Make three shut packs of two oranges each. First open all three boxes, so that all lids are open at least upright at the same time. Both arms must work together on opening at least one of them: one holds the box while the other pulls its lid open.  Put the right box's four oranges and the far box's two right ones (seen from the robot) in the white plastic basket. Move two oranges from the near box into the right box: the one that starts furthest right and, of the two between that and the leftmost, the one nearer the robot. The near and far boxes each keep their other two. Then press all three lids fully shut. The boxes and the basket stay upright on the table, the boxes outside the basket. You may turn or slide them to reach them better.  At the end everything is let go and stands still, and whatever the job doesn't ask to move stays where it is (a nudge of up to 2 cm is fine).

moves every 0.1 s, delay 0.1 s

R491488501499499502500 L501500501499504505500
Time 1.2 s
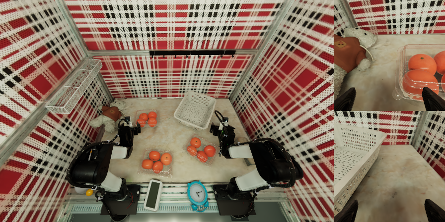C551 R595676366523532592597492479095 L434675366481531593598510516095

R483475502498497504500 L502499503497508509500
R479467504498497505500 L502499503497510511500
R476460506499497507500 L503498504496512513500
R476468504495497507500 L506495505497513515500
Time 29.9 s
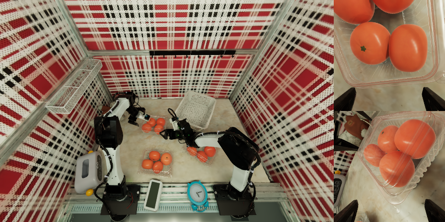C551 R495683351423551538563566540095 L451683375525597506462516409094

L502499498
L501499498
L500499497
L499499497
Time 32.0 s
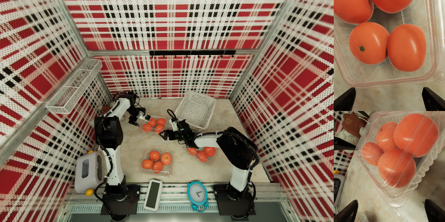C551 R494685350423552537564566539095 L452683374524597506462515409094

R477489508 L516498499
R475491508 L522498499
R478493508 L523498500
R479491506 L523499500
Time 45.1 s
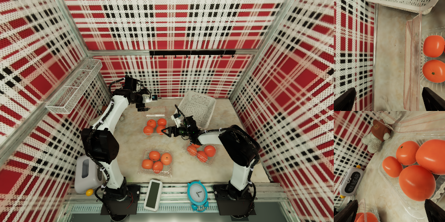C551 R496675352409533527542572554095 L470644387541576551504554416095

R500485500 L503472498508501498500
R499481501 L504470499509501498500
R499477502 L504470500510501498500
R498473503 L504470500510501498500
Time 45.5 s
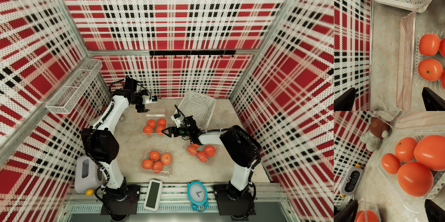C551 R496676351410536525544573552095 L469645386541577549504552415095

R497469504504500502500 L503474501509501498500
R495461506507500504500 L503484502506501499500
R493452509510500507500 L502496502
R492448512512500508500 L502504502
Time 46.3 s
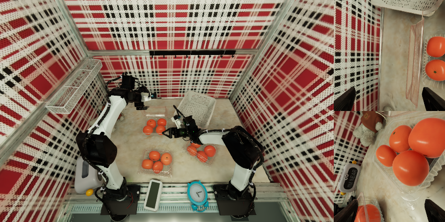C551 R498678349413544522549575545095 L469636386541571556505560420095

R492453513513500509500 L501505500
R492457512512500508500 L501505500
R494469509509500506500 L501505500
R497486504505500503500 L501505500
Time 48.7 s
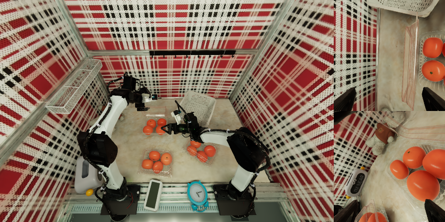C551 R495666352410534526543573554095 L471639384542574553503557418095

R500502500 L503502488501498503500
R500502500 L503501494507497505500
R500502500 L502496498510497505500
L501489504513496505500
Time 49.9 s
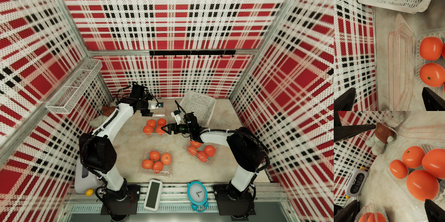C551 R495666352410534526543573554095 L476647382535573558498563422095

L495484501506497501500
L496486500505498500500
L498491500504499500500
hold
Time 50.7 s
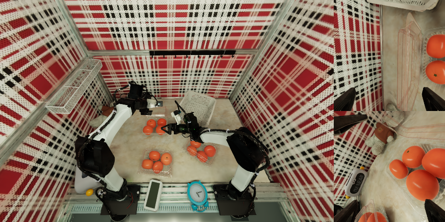C551 R496666352410534526543573554095 L475643382533569564499568427095

L500502501
L500502500
L501502500
L500502500
L500502500
L500502500
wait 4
L501504504
L501507507
L501505515
L501502520
L502499518
L501493516
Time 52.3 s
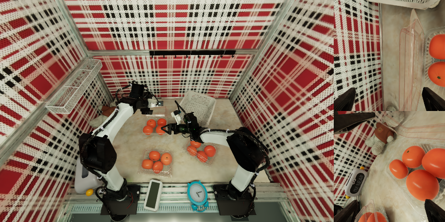C551 R496667352410534526543573554095 L476645387533570564498568427095

L499492513
L499494513
L498498511
L498501509
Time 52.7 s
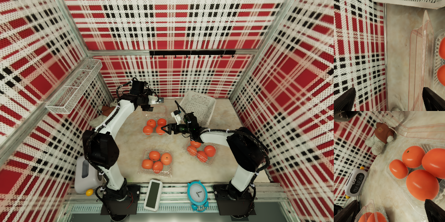C551 R496667352410534526543573554095 L476642390534568565498569428095

L498500509
L498499508
L498500507
L499500508
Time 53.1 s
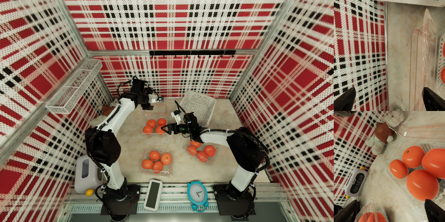C551 R496667352410534526543573554095 L476642393534569564498569428095

L499500506
L498500504
L498501502
L498500502
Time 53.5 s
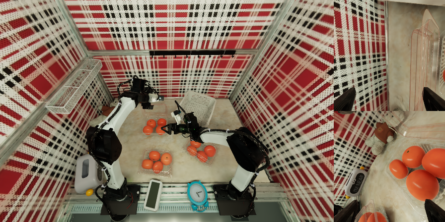C551 R496667352410534526543573554095 L476642394534569564498569427095

L498500502
L498500502
L498501501
hold
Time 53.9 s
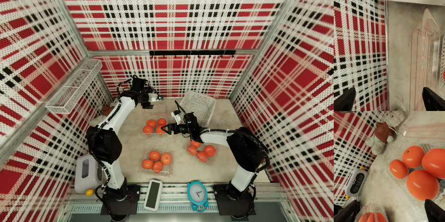C551 R496667352410534526543573554095 L476642395534569564498568427095

hold
hold
hold
hold
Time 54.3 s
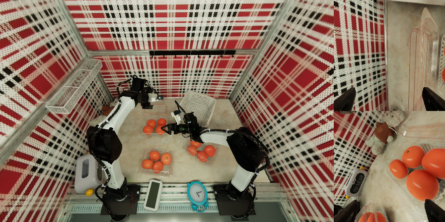C551 R496667352410534526543573554095 L476642395534570563498568426095

L500499503
L500499506
L500500508
L500501507
L500502504
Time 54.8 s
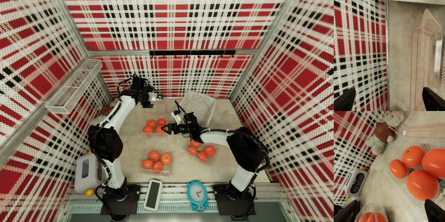C551 R496667352410534526543573554095 L476642397534569564498568427095

hold
hold
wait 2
R513496494497500499500 L500498494
R526492487494499498500 L499497488
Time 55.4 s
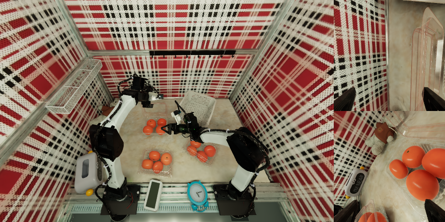C551 R496667352410534526543573553095 L476642397534570563498568426095

R530489483493499497500 L499496485
R536479481491499497500 L499485482
R535476478490499497500 L500469482
R533483476488499497500 L500463483503500499500
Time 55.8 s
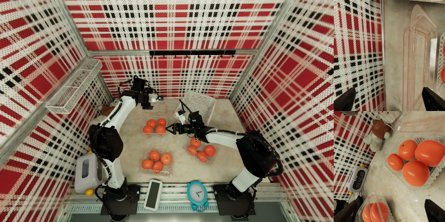C551 R504664349411539524546575548095 L475645395533572561498565424095

R535488473486500495500 L505462481502501499500
R536490471483500494500 L510465478501503499500
R533491472484501495500 L512472476499504500500
R532489473485501496500 L522484470497508500500
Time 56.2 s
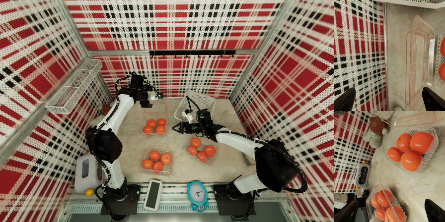C551 R515659345413545521550578538095 L476638392534572561497566424095

R530488473486501496500 L529494465495511500500
R531487473486502496500 L534501461493514500500
R522487478490501497500 L527500467495512500500
R522485478491502498500 L526503467494512500500
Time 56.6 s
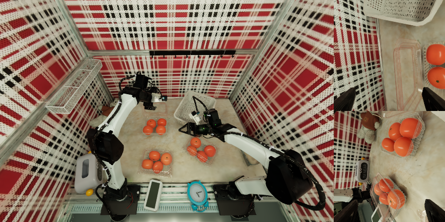C551 R525657339417552518555580525095 L485638385539575553489561421095

R524485476490502499500 L526505466494512501500
R530485475489504499500 L531509463493514501500
R522485479492503499500 L526507468494512501500
R521488476492503499500 L526510467493512501500
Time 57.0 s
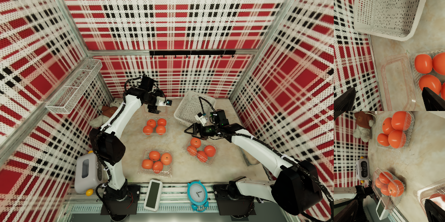C551 R533655334419556517558580514095 L493640378545578543479556420095

R522490475491503500500 L526514467492513501500
R528491472490505500500 L531518465491514502500
R522493476492503500500 L526517470492512501500
R520498473491503500500 L527522470490512502500
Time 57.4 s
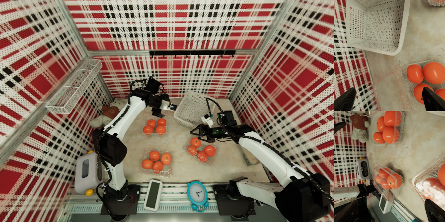C551 R542652329421559518560580504095 L503642368550581532468552421095

R522502470490503500500 L526526470489513503500
R527504468489505500500 L530529467488514503500
R520504471491504501500 L525522472491512502500
R518507470491503501500 L526518471492512502500
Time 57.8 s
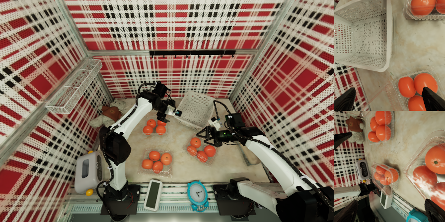C551 R549653325423561519561579495095 L510649362550584520458544420095

R519509469490503502500 L527517471492513502500
R523511467490505502500 L530521469491514502500
R516508471492503502500 L525520473491512502500
R514509469492502502500 L523521471490512502500
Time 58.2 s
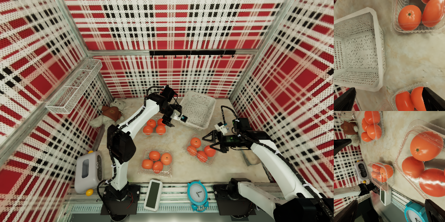C551 R557656319425563520561578485095 L518654355551586509448538423095

R515511470492502503500 L524520471491513502500
R518513468491503503500 L526522469490514502500
R513510471493502503500 L523520471491512502500
R508508473494500503500 L519519472491511503500
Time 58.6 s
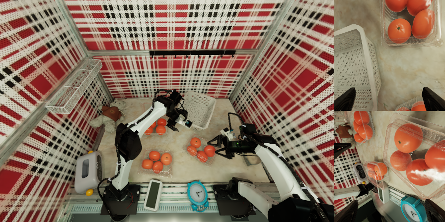C551 R564660314426565520560576476095 L526661349550587497439532428095

R506507475495500503500 L514515476492509503500
R505507477495500503500 L513513479493508502500
R504506478495500503500 L511513480493508502500
R502505480495499503500 L509512480493507502500
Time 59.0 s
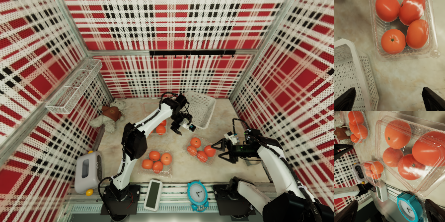C551 R568663310427565521559576473095 L531665345548587488433528431095

R501505482495500503500 L507510482494506502500
R499505483495500503500 L505508483494505502500
R499505483495500502500 L505507484495505502500
R500504483495500502500 L506508484495505502500
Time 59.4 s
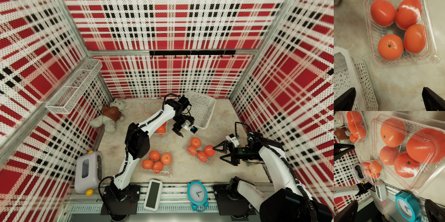C551 R570664308426564521558576472095 L534667343547587484430526434095

R500504484494500502500 L506509483494505502500
R498503485494500502500 L504508485494504502500
R496502486494499502500 L502506486495503502500
R495501487495499503500 L500504488496502502500
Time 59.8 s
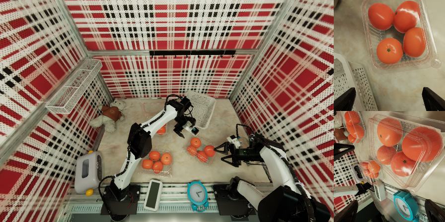C551 R571665307427565521559576471095 L536669342546587481428524435095

R495501488495500503500 L499503489496502501500
R495500488495500503500 L499503489496502501500
R495500488495500503500 L499503489496502501500
R495499490496500502500 L499503490497502502500
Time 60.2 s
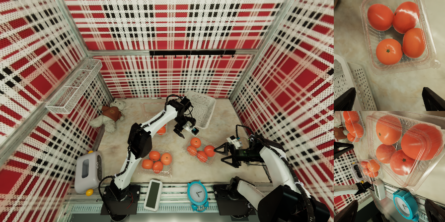C551 R571666305426564520558576470095 L536669341546587480427524436095

R497499493497500501500 L499503491497501501500
R498499496 L499503494
L498503498
L499499501
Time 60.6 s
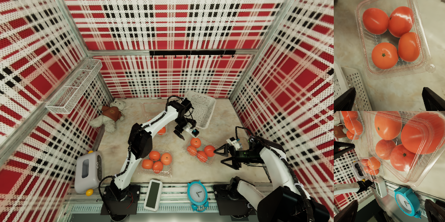C551 R570666304425564518557576468095 L536670338544587477426521436095

L500498501
L500498502
L500498502
L500498501
L500498501
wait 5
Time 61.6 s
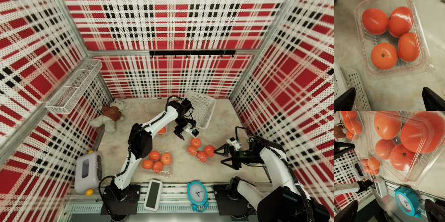C551 R570666303425564518557575467095 L536670338544587477426521436094

hold
R499511500502502503500 L502504498503506497500
R498521498503504506500 L503509496505511495500
R498518499503503506500 L503508496505510495500
R499514504506502505500 L505504497507512493500
R499512508508501505500 L507499498508512491500
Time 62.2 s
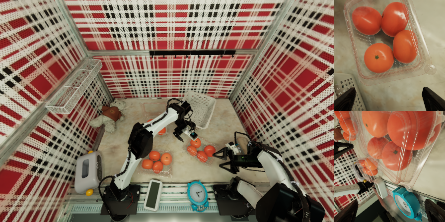C551 R570672301424562519553577463095 L535676337543586474421522442094

R498514506507501505500 L507498497508512491500
R499509506506501504500 L506495498506510492500
R500506508507501502500 L507495498505507494500
R500504508506500502500 L507497498504504495500
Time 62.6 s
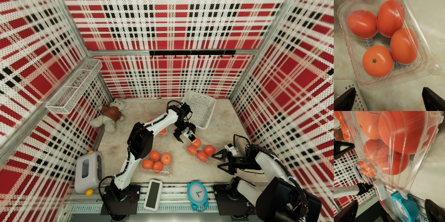C551 R569677301422559521550578464095 L536678336546585474418528450094

R499506506505500502500 L506500497503503497500
R498506506504500502500 L505501496502502498500
R498506505504500502500 L506499497503502497500
R498505506503500502500 L505501496502502498500
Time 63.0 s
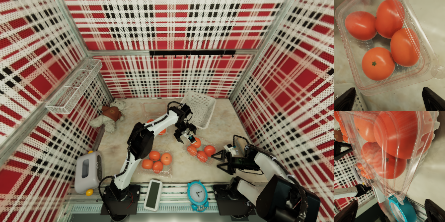C551 R569680302423559523550579466095 L537680336547585474418531452094

R498503505503500503500 L504499497
R498500504502500503500 L505494499502501498500
R498498504502500503500 L503494499
R498497504502500502500 L503494499
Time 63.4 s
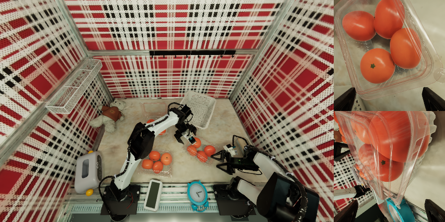C551 R570681302423559523550579466095 L538682335547584474418531453094

R498497503502500502500 L502494498
R498496503502500503500 L502494498
R498497502 L502494498
R498498502 L501495499
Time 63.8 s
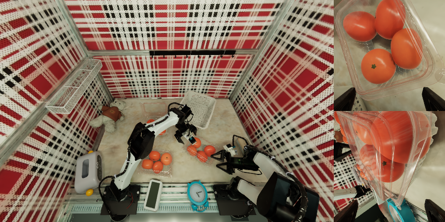C551 R569681303422558523549580466095 L538681335547584474418532453094

R499498501 L500496500
L500498500
hold
hold
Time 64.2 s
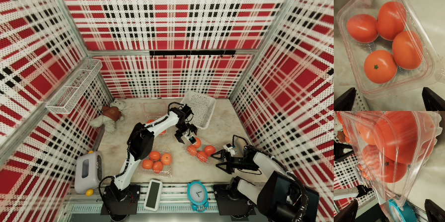C551 R569681303421557524548581467095 L539680335548584475418533454094

hold
R495500503 L501502498
R491500507 L503502497
R487499511 L505501496
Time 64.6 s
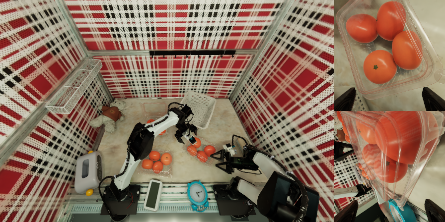C551 R568680303421557523549581469095 L538680335547584474418532454094

R487499513499503500500 L507500495
R487500516498505500500 L511499493
R487500518498506501500 L513499492
R490500517498506501500 L513499493
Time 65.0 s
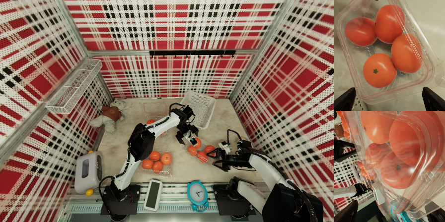C551 R563680305421558520551580470095 L540681333546585475417532455094

R491499518500506502500 L517498489
R495491517503505502500 L518491487499500494500
R497483515505503503500 L518484486501501489500
R498483514505499503500 L517485483499498490500
